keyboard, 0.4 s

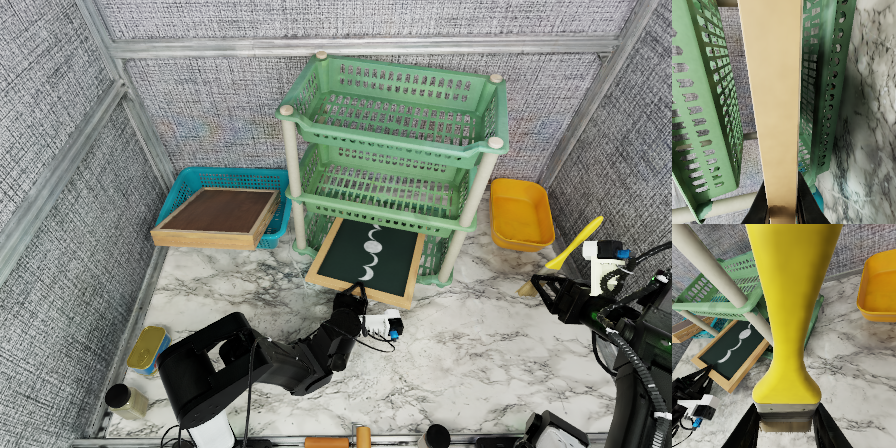R 381 613 370, -39 42 82, 88 44 18, 37. L 44 762 444, 30 20 93, -5 98 -19, 14. Camera 893, -1 77 64, 100 1 0

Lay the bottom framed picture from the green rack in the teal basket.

R> x37 L> a18 r36 s24 k5 e3 j1 x14
